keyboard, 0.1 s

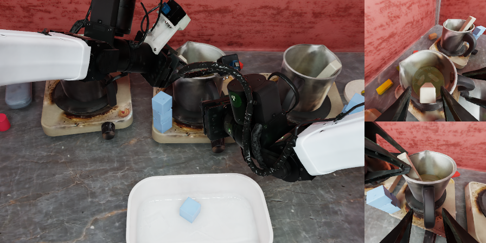R 78 477 480, -29 41 86, 95 0 32, 48. L 2 429 552, 71 48 52, 57 5 -82, 48. Camera 599, 2 74 67, 100 -2 0

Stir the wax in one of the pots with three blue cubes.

R> f1 x3 L> x4
